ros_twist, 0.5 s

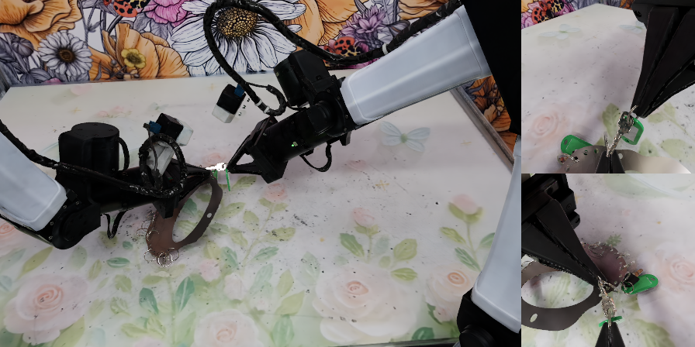R 318 -15 79, 16 77 -62, 94 -31 -15, 1. L 317 43 64, 50 -80 -33, -84 -54 2, 2. Camera -137 -39 512, 71 -3 -71, -6 -100 -2

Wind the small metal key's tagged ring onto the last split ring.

right_twist: {linear: {x: 0.000, y: 0.001, z: 0.001}, angular: {x: 0.00, y: 0.00, z: 0.00}}
right_gripper: {position: 0.000}
left_twist: {linear: {x: 0.001, y: 0.000, z: 0.000}, angular: {x: 0.00, y: 0.00, z: 0.00}}
left_gripper: {position: 0.000}
